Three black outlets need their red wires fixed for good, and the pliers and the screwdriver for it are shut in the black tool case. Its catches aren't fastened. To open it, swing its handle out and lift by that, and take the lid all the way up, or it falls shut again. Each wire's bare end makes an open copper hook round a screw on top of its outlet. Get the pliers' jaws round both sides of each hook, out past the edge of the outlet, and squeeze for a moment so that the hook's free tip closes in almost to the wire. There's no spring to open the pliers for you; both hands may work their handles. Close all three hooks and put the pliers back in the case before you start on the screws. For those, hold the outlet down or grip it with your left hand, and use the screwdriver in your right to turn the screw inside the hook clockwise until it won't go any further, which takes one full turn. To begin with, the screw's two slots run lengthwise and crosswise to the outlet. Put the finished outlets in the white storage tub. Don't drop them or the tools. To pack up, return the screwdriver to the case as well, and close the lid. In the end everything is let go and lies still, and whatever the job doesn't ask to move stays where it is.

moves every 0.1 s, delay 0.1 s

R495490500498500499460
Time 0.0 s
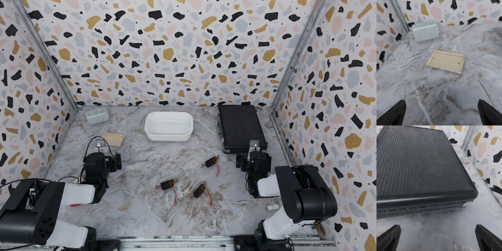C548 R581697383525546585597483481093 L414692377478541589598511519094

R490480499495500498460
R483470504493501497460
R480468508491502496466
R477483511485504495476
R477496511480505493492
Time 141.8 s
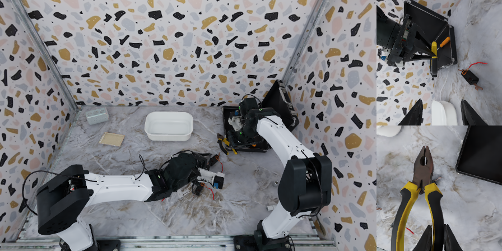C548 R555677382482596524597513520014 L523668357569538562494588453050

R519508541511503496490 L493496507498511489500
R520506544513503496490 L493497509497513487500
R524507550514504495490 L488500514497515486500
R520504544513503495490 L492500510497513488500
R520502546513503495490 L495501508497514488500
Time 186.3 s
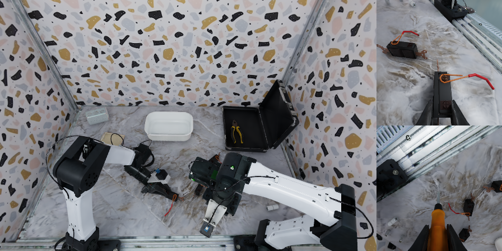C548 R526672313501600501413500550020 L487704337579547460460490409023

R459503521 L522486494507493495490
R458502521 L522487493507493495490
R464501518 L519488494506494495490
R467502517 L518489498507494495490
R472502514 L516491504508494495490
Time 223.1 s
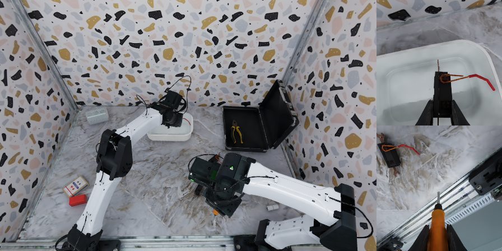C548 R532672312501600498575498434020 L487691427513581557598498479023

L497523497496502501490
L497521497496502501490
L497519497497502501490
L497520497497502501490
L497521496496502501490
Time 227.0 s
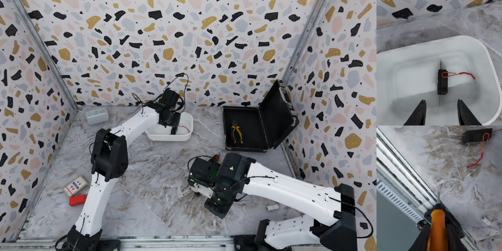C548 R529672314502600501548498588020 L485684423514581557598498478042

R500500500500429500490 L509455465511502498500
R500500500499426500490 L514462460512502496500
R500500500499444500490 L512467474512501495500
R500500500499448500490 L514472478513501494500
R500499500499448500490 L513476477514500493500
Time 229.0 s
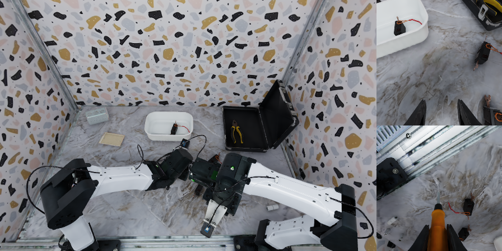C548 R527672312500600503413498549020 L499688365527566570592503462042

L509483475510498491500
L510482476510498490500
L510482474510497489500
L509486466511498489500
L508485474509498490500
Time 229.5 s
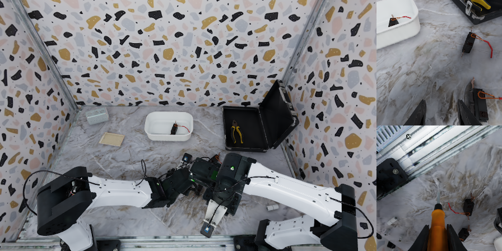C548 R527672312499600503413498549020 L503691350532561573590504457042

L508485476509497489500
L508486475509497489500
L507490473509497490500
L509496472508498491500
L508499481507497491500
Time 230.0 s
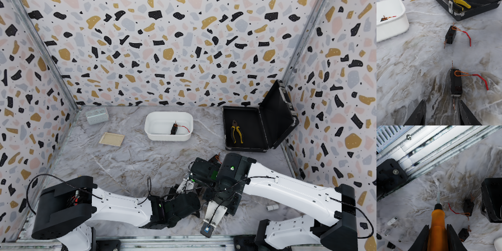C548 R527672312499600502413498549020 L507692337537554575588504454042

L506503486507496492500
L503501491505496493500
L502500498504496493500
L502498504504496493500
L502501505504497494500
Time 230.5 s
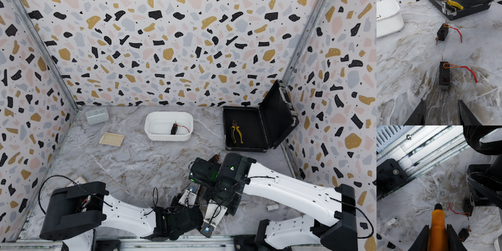C548 R527672312499600502413498549020 L510696333538551577589503454042

L502502504503497495500
L502501504503498495500
L502500505503498495500
L502499505503498495500
L500499505503498496500
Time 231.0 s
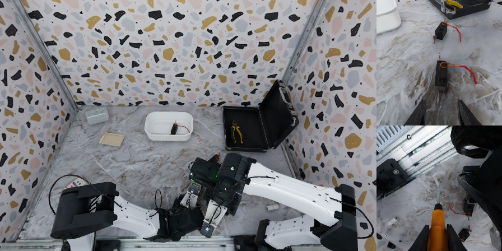C548 R527672312500600502413499549020 L511699334539550578589501454042

L499497504503498496500
L498495504503498497500
L497494503503498497500
L497495503502498498500
L497495503502498498500
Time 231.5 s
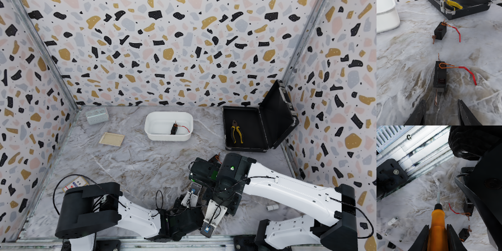C548 R527672312500600502413499549020 L512700334539549578589501454042

L497495503502498498500
L497495503502498498500
L497495502502499498500
L499495502
L500496501
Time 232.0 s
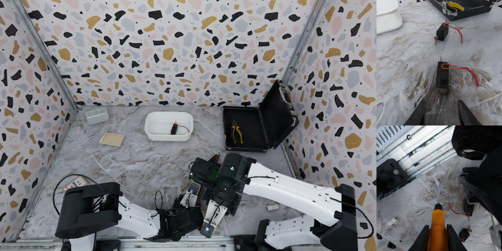C548 R527672312500600502413499549020 L511700335539548579590501456042

L501495501
L501496500
L501497500
L501497500
L500497500
L500497499
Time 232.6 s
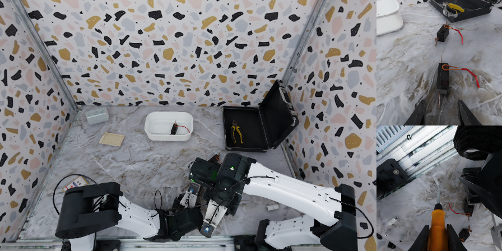C548 R527672312500600502413499549020 L511699335539547579590500456042

L500498499
hold
hold
L500502499
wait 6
L503507505500503500500
L506513511500506500500
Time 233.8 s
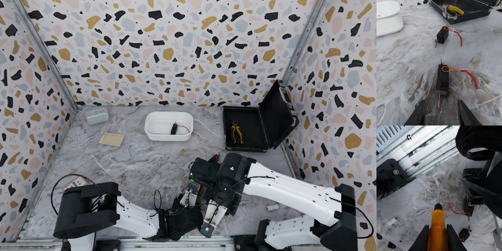C548 R527672312500600502413499549020 L511698335540546579590499455042

L507513511500506501500
L509516511499507501500
L512514508499507500500
L512514508499507500500
L510512506499506500500
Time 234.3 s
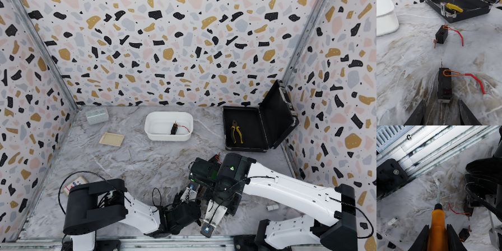C548 R527672312500600502413499549020 L512703340543547577588500452042

L510510505500505500500
L510508504500504499500
L509510505
L509509506
L510508507
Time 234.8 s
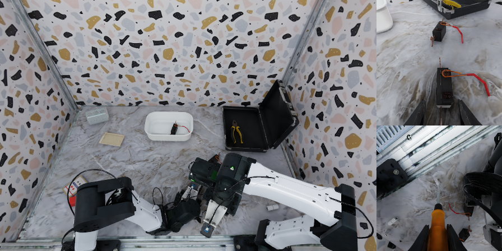C548 R527672312500600502413499549020 L513706341544547576586501449042

L511506507
L511503505
L510501504
L509500503
L509500503
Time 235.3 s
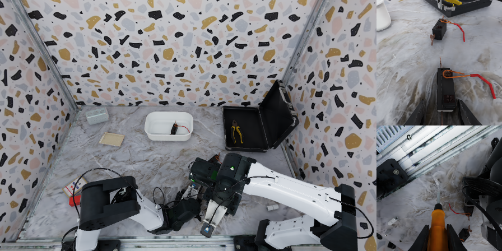C548 R527672312500600502413499549020 L514707342544547576586501449042

L508501502
L508501502
L507501502
L504501501
L502500501
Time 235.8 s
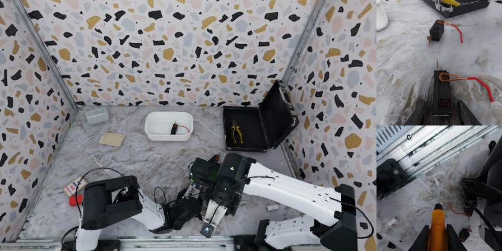C548 R527672312500600502413499549020 L515707343546547575585500448042

hold
hold
hold
hold
L500501500500500500460
L500501500500500500460
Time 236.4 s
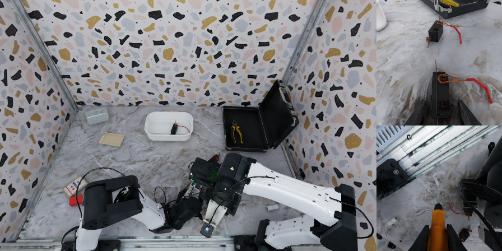C548 R527672312500600502413499549020 L516707343546547575585499448023

L500500499500500500479
L500500499500500500478
L499500500500500501478
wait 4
L499494500
L499488499
L495482496500508500490
L491477492500516500490
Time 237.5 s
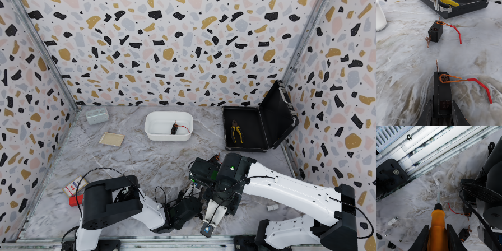C548 R527672312500600502413499549020 L516707343547548574584501446023

L489477490500523498490
L491479488501527497490
L496483486501530495490
L499484483501532495490
L501483482502533493490
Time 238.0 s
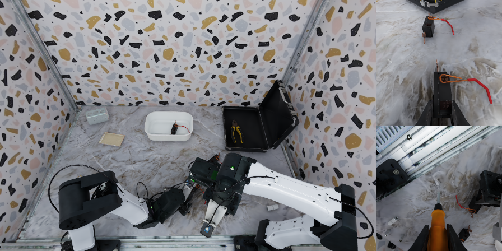C548 R527672312500600502413499549020 L507706341563553557567501426023

L502480480502533492490
L501480479503534492490
L500480478503534492490
L499480477503535492490
L498482475503535492490
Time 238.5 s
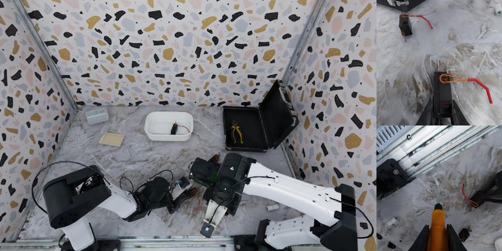C548 R527672312500600502413499549020 L504705339579553532539497408023

R486501506 L496485474502534493490
R472503512 L495488473501532495490
R466504515 L496489474501528495490
R462506517 L497487476501528495490
R461505517 L496485479502528494490
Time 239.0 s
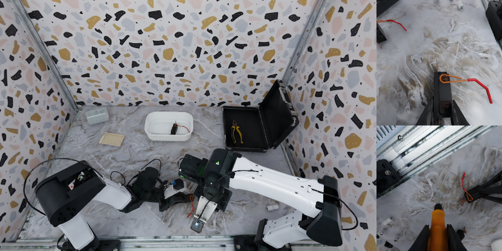C548 R519673316502600501413501549020 L501705334586551505508495400023

R466503514501500503490 L497485482502524494490
R468505513 L495490481501524495490
R472505511 L495494479500523496490
R474505510 L494496481499521496490
R479505507 L494499482498518497490
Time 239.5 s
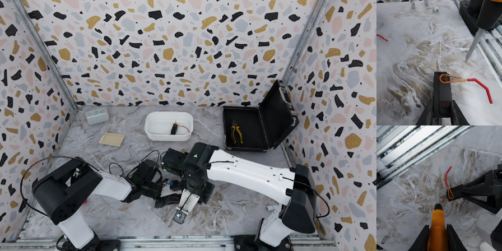C548 R507675322501600501413500549020 L499702332586549486485498401023

R484506505 L494504482496516497490
R487508503 L495505483496514497490
R489509502 L496505485496513497490
R490508502 L497501487497510496490
R492506500 L498499489497508496490
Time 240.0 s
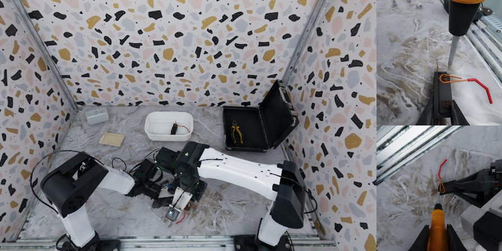C548 R503677324501600502413500549020 L497707330583550474472497404023

R494505498 L499500490497506496490
R495504497 L500502491496505496490
R496504497 L500502491496504497490
R497505497 L499502491496503498490
R497505497 L498501491496503499490
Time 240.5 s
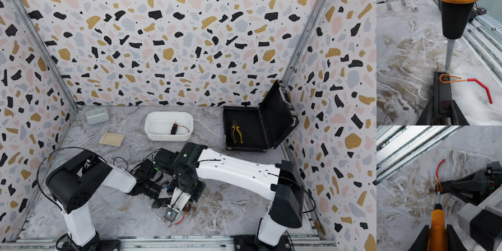C548 R502677323500600502413499549020 L498707329583548472469499405023

R498505497 L498501491496502499490
R498505497 L498501491496502499490
R499505498 L498501491496502499490
R499505498 L498501492496502500490
R500505498 L498501492496502500490
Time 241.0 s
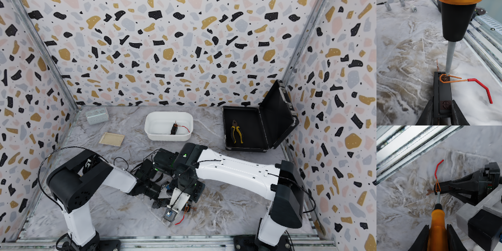C548 R501678323499600502413498549020 L498707329583547471468498405023

R500504498 L498501493497501500490
R500503499 L498500495
L499500497
hold
hold
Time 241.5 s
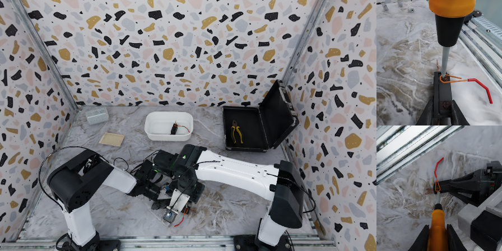C548 R501679323500600502413499549020 L497707327583546469467496406023

hold
hold
R500501498
R500503497
R499503497
R499501498
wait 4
R500501500
R500502500
R500503500
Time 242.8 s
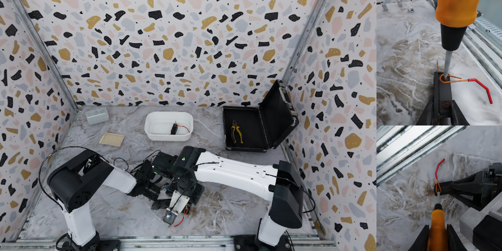C548 R501680322500600502413499549020 L497707327583546469467496406023

R500503500
R500503500
R500503500
R500502500
hold
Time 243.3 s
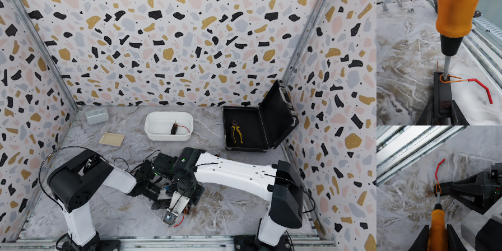C548 R501681322500600502413499549020 L497707327583546469467496406023

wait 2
R499501500500516500490
R499501501500532500490
R499501501500544500490
R499501501500551500490
R499501501500554500490
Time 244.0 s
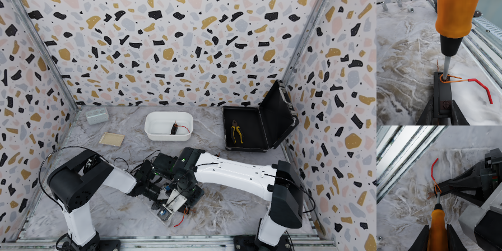C548 R501681323500600502434498575020 L497707327583546469467496406023

R499501501500556500490
R499501501500557500490
R500501502500557500490
R500501502500557500490
R500501502500557500490
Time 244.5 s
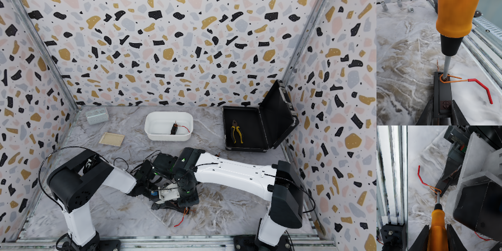C548 R502681324502600503495497600020 L497707327583546469467496406023

R500501502500558500490
R500501502500558500490
R500501503500558500490
R501501503500558500490
R501501503500558500490
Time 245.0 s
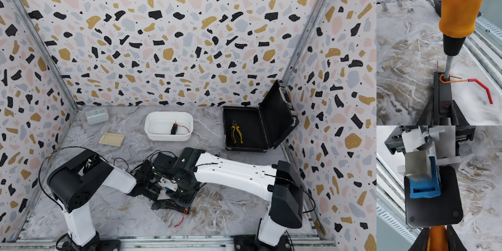C548 R504681325502600502559497581020 L497707327583546469467496406023

R501502503500558500490
R502502502500558500490
R502502502499558500490
R502502502499558500490
R503502501499558500490
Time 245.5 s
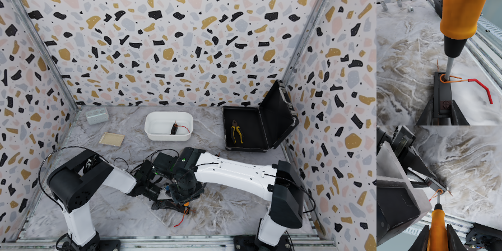C548 R505681324502600500597498526020 L497707327583546469467496406023

R503502500499559500490
R503502500499559500490
R503502500499559500490
R503502500499558500490
R502502500499542499490
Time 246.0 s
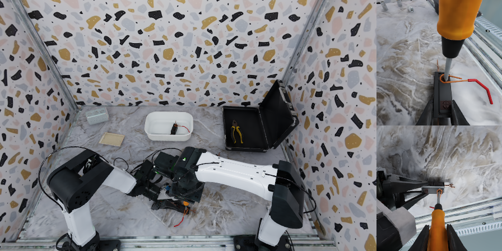C548 R506681323502600499591498458020 L497707327583546469467496406023

R502502499499527499490
R502502499499514500490
R501502499499508500490
R501502499499504500490
R501502499
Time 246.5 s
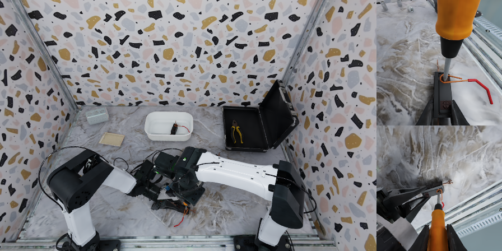C548 R507681323501600499579498439020 L497707327583546469467496406023

R501502499
R501502499
R501502499
hold
hold
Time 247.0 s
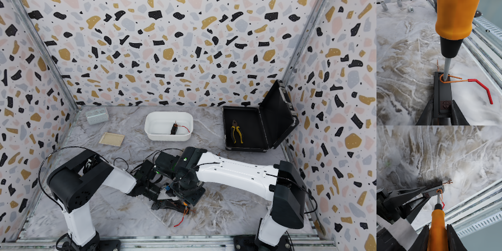C548 R507681323501600499578499438020 L497707327583546469467496406023

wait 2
R500501500500495499490
R500500500499490499490
R500495500500490499490
R500491500500491499490
R500490499500493499490
R500488499500495499490
R501489501500496499490
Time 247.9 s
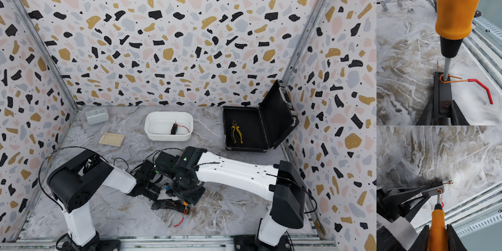C548 R507681323501600499582498442020 L497707327583546469467496406023

R502490503500496499490
R501491503500496500490
R501491502500496500490
R501491502500496499490
R501491501500497499490
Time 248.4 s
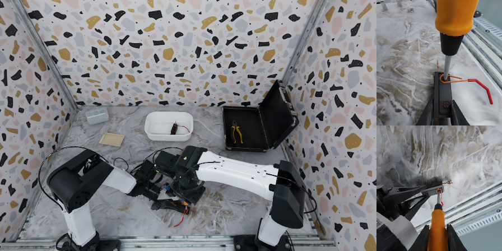C548 R507681323501600498582498443020 L497707327583546469467496406023

R501491502501497499490
R501491501501497499490
R501493501
R501496503
R501498504
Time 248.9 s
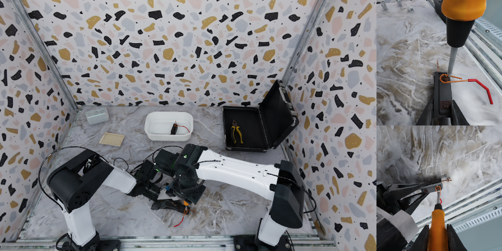C548 R507679322501600496583497445020 L497707327583546469467496406023

R500499505
R500500505
R500500504
R500501503
R500501503
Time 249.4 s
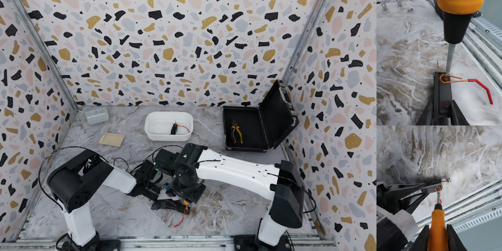C548 R507678323502600497584497446020 L497707327583546469467496406023

R499501502
hold
hold
hold
hold
hold
